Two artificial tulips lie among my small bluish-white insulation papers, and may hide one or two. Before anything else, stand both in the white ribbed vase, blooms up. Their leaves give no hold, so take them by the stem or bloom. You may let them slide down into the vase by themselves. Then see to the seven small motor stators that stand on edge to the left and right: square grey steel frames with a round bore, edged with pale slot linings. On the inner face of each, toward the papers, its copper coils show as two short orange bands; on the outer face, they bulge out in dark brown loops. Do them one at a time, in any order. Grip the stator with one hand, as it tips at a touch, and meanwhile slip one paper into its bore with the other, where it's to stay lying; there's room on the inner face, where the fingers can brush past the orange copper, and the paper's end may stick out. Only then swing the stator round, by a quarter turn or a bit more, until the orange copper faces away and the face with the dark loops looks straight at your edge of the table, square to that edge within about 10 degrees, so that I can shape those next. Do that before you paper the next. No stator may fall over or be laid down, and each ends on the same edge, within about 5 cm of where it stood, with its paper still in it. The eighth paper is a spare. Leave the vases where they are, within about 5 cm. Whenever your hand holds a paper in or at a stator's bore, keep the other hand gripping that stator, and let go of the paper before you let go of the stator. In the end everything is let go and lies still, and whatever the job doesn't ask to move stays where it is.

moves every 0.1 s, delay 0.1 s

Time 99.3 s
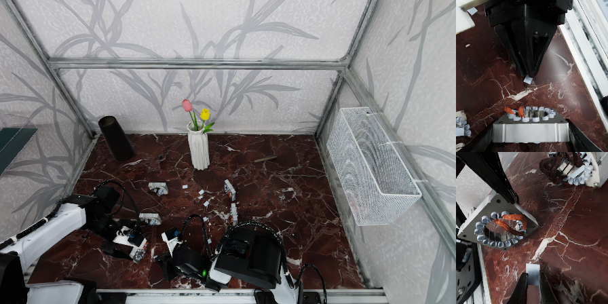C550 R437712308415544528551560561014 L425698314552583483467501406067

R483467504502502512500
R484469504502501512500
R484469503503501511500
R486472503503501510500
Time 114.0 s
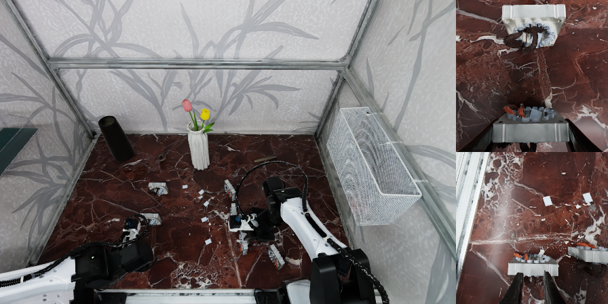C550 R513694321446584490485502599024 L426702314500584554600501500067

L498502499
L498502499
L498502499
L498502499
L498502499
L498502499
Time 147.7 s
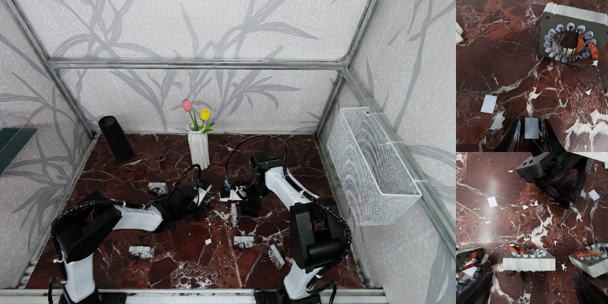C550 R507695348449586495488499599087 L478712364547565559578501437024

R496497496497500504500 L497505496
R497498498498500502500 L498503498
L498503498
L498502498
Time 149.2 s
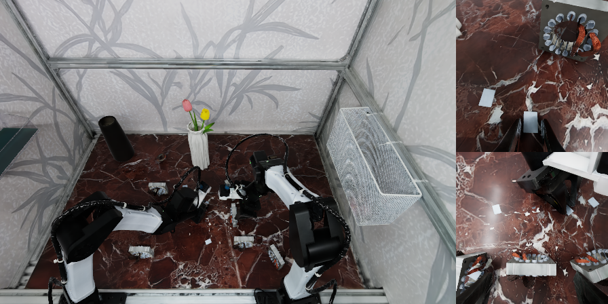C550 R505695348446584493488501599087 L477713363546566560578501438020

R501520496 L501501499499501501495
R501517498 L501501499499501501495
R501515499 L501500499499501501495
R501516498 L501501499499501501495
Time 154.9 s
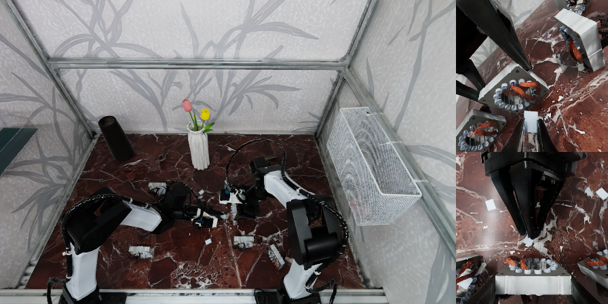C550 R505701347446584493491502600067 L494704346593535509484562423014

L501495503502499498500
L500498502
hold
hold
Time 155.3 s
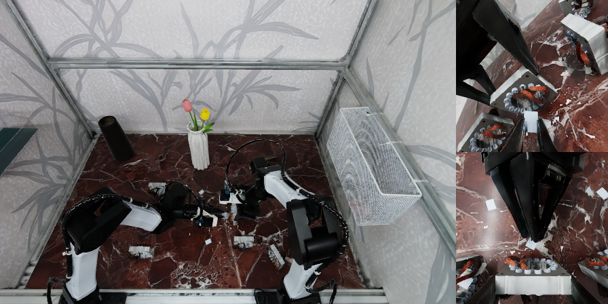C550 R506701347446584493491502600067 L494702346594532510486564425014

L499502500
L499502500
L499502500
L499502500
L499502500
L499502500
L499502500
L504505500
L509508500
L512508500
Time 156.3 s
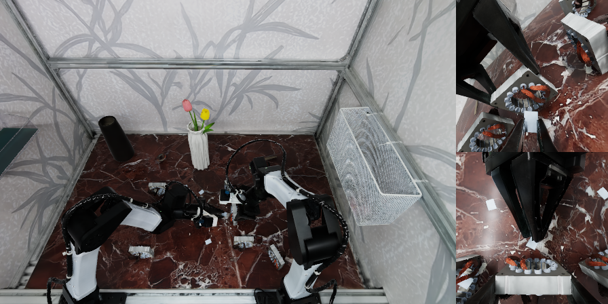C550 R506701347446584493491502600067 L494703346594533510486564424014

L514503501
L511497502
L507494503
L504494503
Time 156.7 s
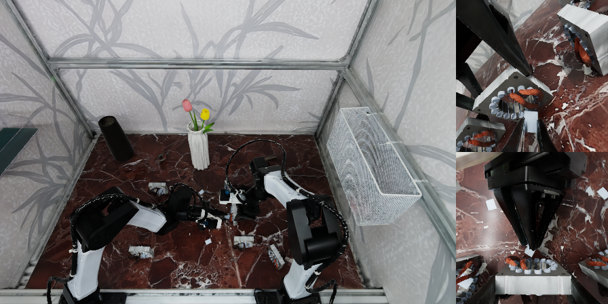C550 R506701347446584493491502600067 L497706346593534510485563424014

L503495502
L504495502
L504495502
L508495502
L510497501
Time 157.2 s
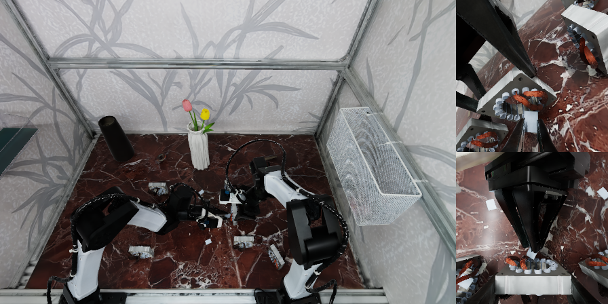C550 R506701347446584493491502600067 L498705347594533510486563424014

L511498501
L507500500
L506501501
L506501501
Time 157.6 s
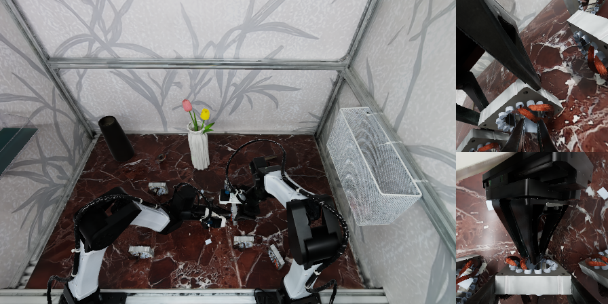C550 R506701347446584493491502600067 L501704347594532510486564424014

L508501502
L508501501
L505502500
L501503500
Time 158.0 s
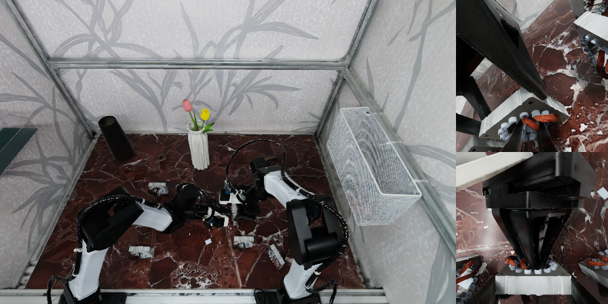C550 R506701347446584493491502600067 L504704347594531510487565425014

L499504499
L499504499
L499504499
L499504499
L499504499
L499504499
L499503499
L499502500
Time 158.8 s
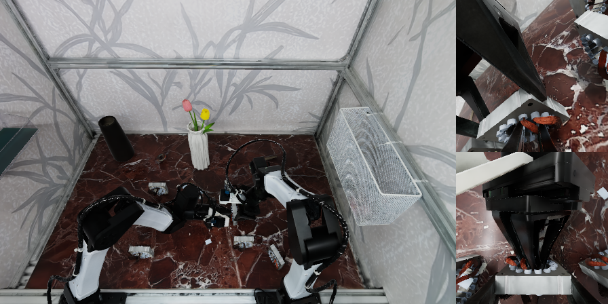C550 R506701347446584493491502600067 L504704347594532510486564424014

hold
hold
hold
hold
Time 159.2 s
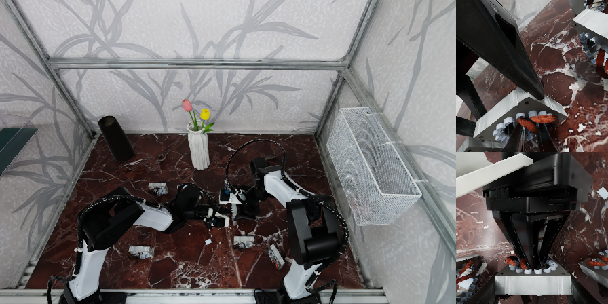C550 R506701347446584493491502600067 L504705347594533510486564424014

L500499500500500500514
L500499500500500500506
hold
hold
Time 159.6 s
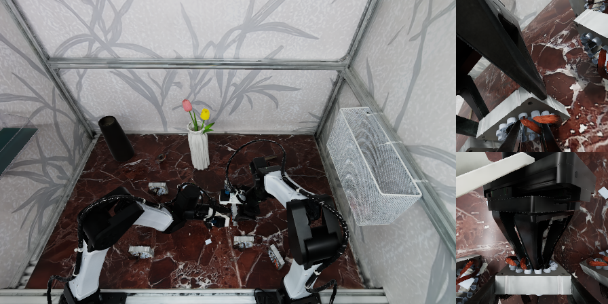C550 R506701346446584493491503600067 L504705347594533510486564424019

L492500498
L486500498
L485500497
L482499495
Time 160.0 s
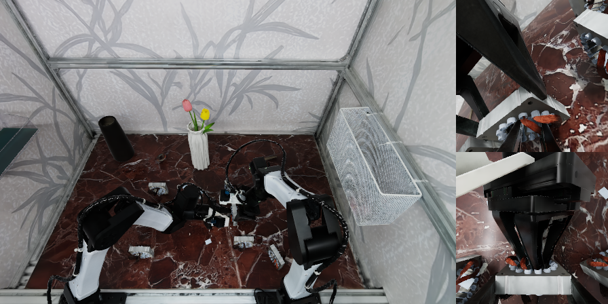C550 R505701346446584492490503599067 L503705347594532510486564424019

R501499502 L481497495
R501499502 L483493494
L487485495503502498500
L489481496504503497500
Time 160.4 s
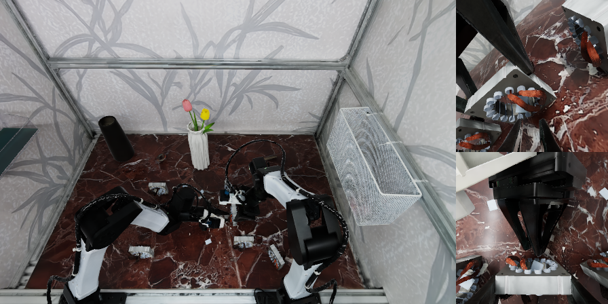C550 R505701346446584492490503599067 L498708346593536511486560421019

L489482496504503497500
L489483496504503498500
L491485496504502498500
L494486496504502498500
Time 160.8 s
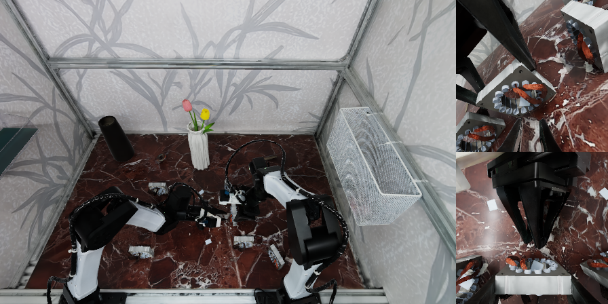C550 R505701346446584492490503599067 L496706346593535511486561422019

L496487496504502498500
L497488497504502498500
L497487497504502498500
L498488498503502498500
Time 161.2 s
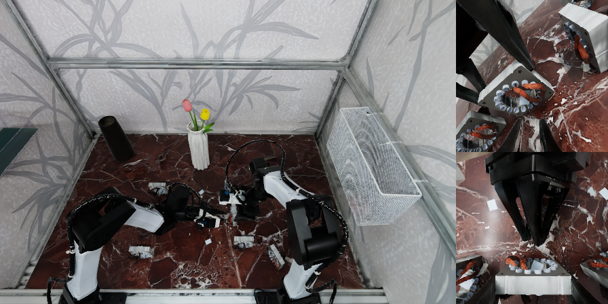C550 R505701346446584492490503599067 L495705346593535510486562423019

L499492499502502498500
L499498499
L499501499
hold
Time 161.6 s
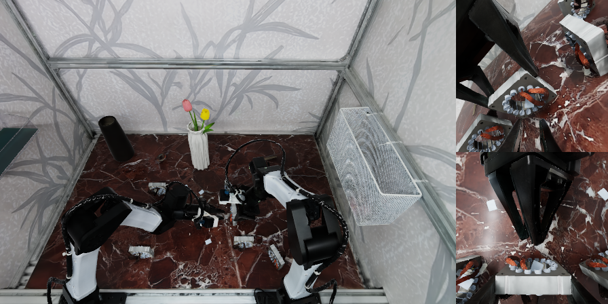C550 R505701346446584493490503600067 L495703346594533509485564424019

hold
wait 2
L486497500499498500506
L471493500498496500506
L461488501497495500500
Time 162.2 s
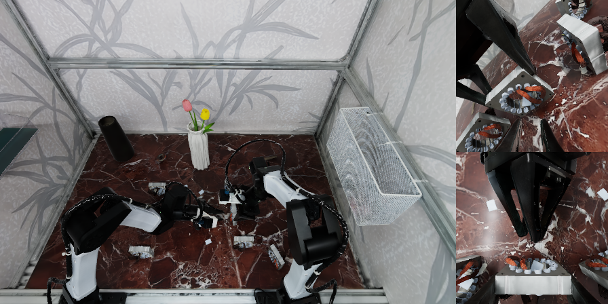C550 R505701346446584493490503600067 L491703345593534510486562423024

R500501500500508500490 L469486509494490499500
R500500500500516500490 L480493513490486499500
R500501500500523500490 L488504515485483501500
R502501500500527500490 L490509519482479501500
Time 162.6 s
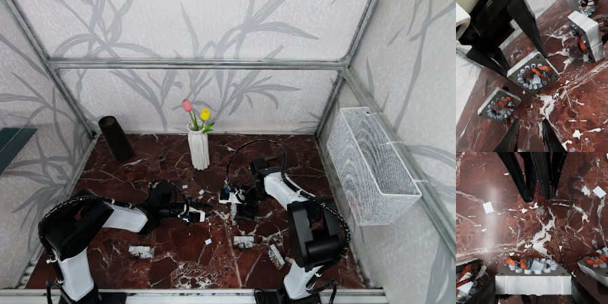C550 R505701346445584498500503600067 L482699348592533518495558419024

R500502503500528499490 L490508524481476501500
R499502506501529499490 L489508526481474501500
R499502508501530499490 L488508527480473501500
R500502509502531500490 L488506529481473501500
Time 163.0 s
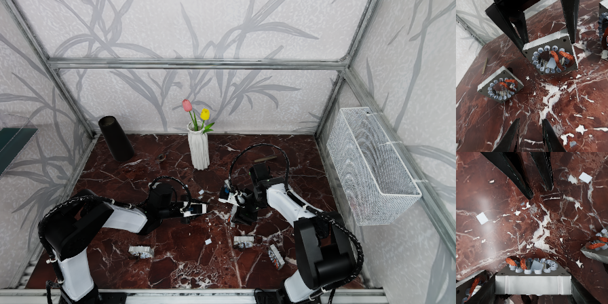C550 R505701344447584510525504597067 L480702354587539531512544411024

R501501510503532500490 L489504530481472501500
R501500512504533500490 L490501532483472500500
R501499514504533500490 L491499532483472500500
R501498516505533501490 L491499530483473500500
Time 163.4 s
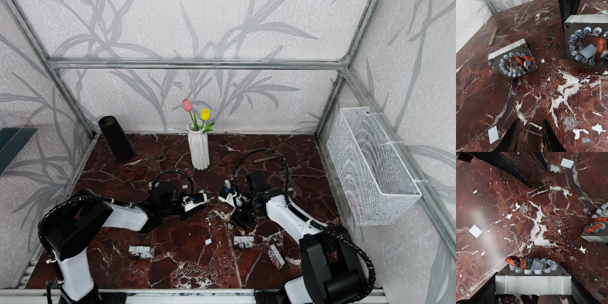C550 R504701343453586521550506587067 L477705360577547543532529410024

R502498516506533501490 L491500530483473500500
R503497516506534501490 L490501529483472500500
R503496517507534501490 L489503528483472500500
R503494518508534501490 L488506527482472501500
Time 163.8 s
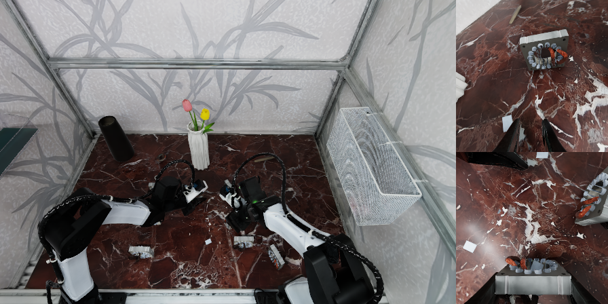C550 R504702342462587531571506570067 L474704368566555552553515417024

R503494519509535501490 L488509526482473501500
R504493518509534501490 L488511524482474502500
R504493519509527502490 L489515516485479502500
R505492519509528502490 L491518508488486503500
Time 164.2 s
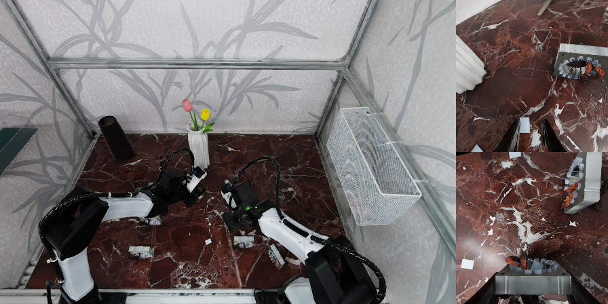C550 R503702342473588538586505551067 L473702375555561557570504429024

R504492519510530501490 L493517503492491503500
R502492517510532501490 L497514503495494503500
R503492517509533500490 L499509505497495503500
R505491519509535500490 L500507506498496502500
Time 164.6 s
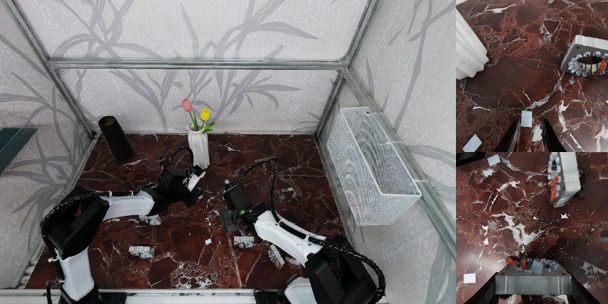C550 R503703342483588544595504530067 L471705375551565556573501432024

R505490521509536499490 L500506505499497502500
R505489520510528500490 L499504502
R506490519510520500490 L500502501
R507492517510514499490
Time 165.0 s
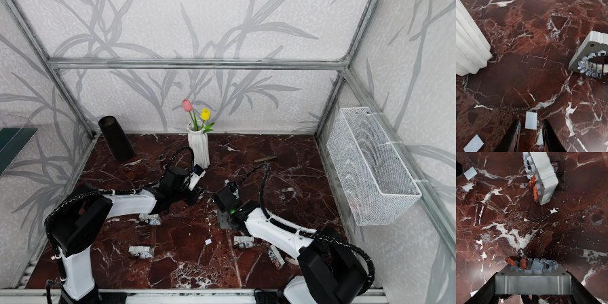C550 R503702343493589546600503508067 L471707376548567557576501435024

R506492517510510498490 L502499500
R504492517510507498490
R502492517510506498490
R501496516510505499490
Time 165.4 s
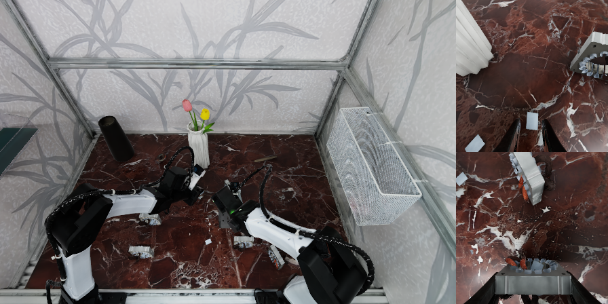C550 R504702343497588547600502503067 L471707376548567557576502435024

R500500515509504499490
R501503511507503500490
R503507507505502499490
R504509504504501498490
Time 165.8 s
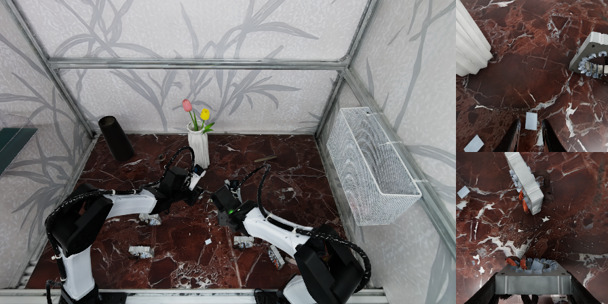C550 R503702346497586552600503501067 L471707376548567557576502434024

R506512502503501497490
R507512501502501497490
R507511501502501497490
R506509501502501497490
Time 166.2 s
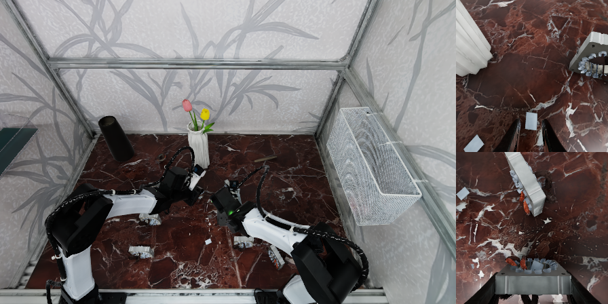C550 R502703347497585552600504501067 L471707376548567557576502434024

R506508501502501497490
R507507500502501497490
R507506500502501497490
R507506500502501497490
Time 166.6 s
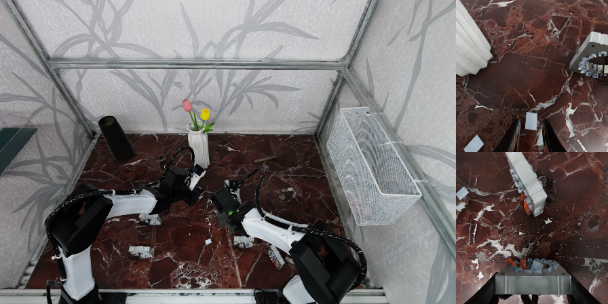C550 R502704347497585553600503501067 L471707376548567557576502434024

R507505500502501498490
R504502501
R504502501
R502502500
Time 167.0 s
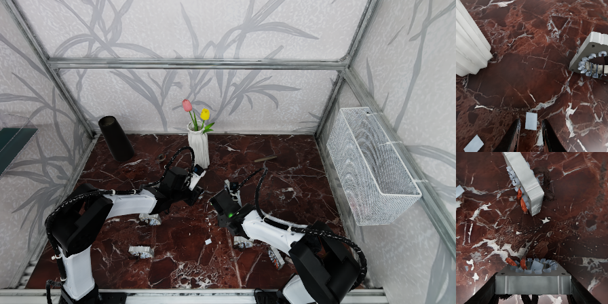C550 R503705347498584554600502501067 L471707376548567557576502434024

R502502500
R502501500
R502502500
R502502500
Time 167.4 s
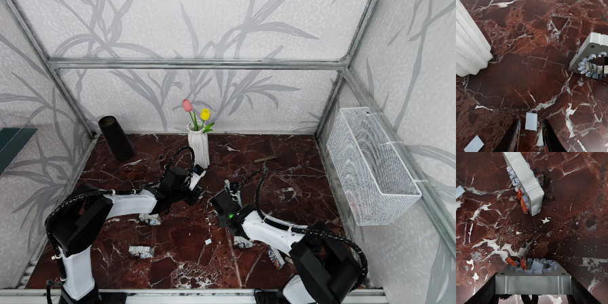C550 R503705347498584554600502501067 L471706376548566557576502434024

R502502500
R502501500
R502502500
R502502500
R502502500
R501501500500500500521
R500501499500500500521
R500488498499500500515
R500476495497499499500
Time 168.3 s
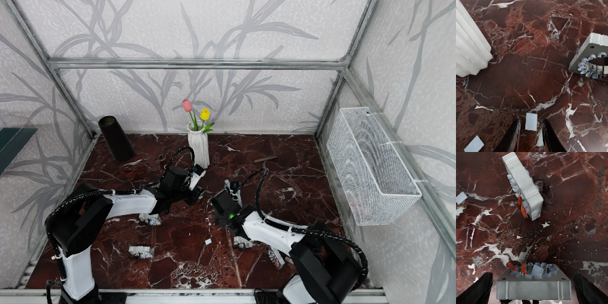C550 R503704348498582557600503500087 L471706376548566557576502434024

R500466495496496498500
R499458497497493499500
R500471499496485497500
R502489498494478495500
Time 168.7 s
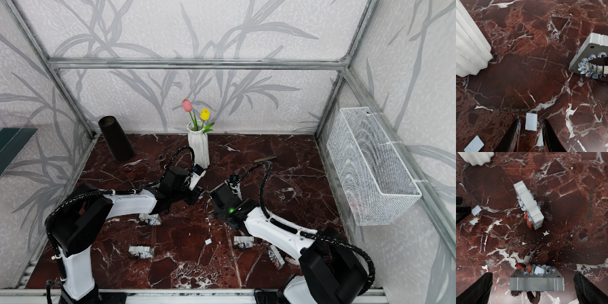C550 R502693351495580560600504503087 L471706376548566557576502434024

R499501498493471494500
R494503498493467495500
R489501499494465497500
R486500500495464498500
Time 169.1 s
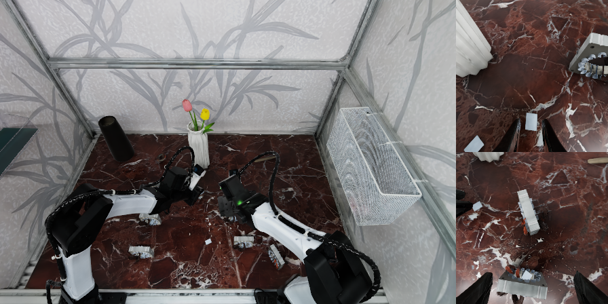C550 R506693354489582556597497524087 L471707376548566557576502434024

R485500501495463499500
R483500502495463499500
R482498504496463499500
R481496504496463500500
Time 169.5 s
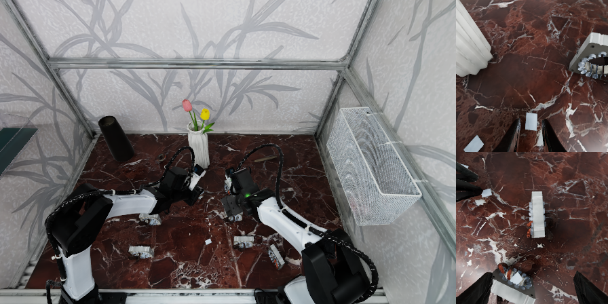C550 R506695357478584549586493550087 L471707376548567557576502434024

R482496503496463500500
R483497501495463500500
R484499497494463500500
R485500495493463500500
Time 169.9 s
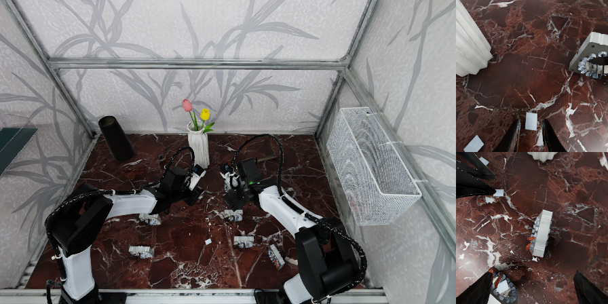C550 R505694363469584544571490570087 L471707376548567557576502434024

R486500494493463500500
R486500493493463500500
R487500491492463501500
R487500490491464501500
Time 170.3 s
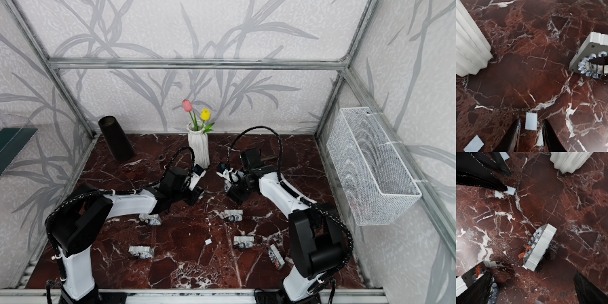C550 R505694368461586532543487589087 L471707376548567557576502434024

R488500489491464501500
R488500487490465501500
R489500486490465501500
R490499485489465501500
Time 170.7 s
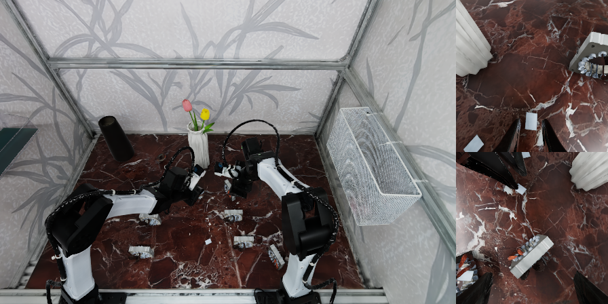C550 R504694373458589519514485598087 L471707376548567557576502434024

R491499484488466501500
R492499482488466501500
R493500479487468501500 L499506500500504500500
R493499477486472502500 L498510499500506500500
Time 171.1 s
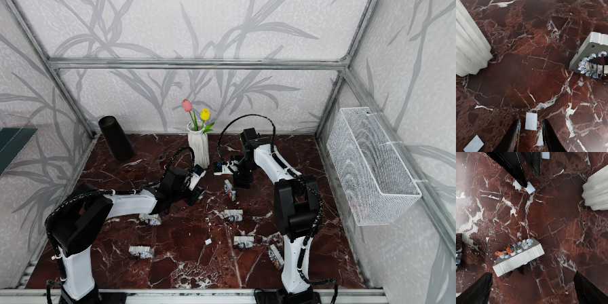C550 R503695378459591507484485597087 L471707376548567557575502434024

R494499475486476502500 L497513499500508500500
R495498473486483503500 L498510500500507500500
R495498472486486503500 L498505502501505500500
R495497474486487503500 L500504502502504499500
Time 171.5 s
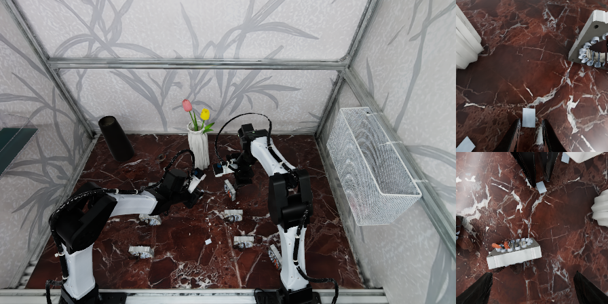C550 R503695379461592499465486593087 L471711375550568553572501431024

R494497478486487503500 L501505502502504499500
R494498479486487503500 L500508502502503500500
R495499477485487502500 L499508502
R496498474485491502500 L498503503
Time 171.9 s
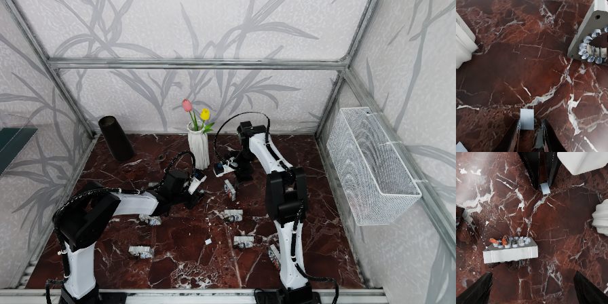C550 R503695382462593495455487588087 L471713375552567553570502429024

R496498472485494502500 L498502502
R497497471486497503500 L497502501
R496497473486498503500 L497502501
R496497474487498503500 L497502501
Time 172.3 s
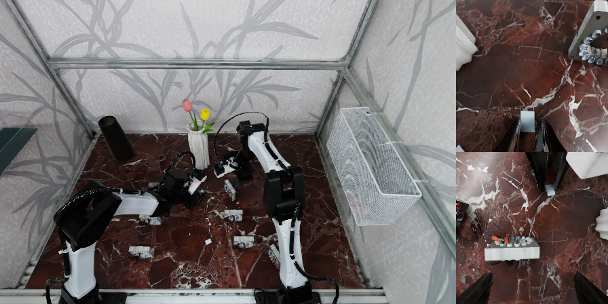C550 R503695381463593492451488586087 L471713376552566553570502429024

R496497474487499503500 L498502501
R495497476487499503500 L498502500
R496497479489500502500 L499502499
R498498483491500501500 L499502499
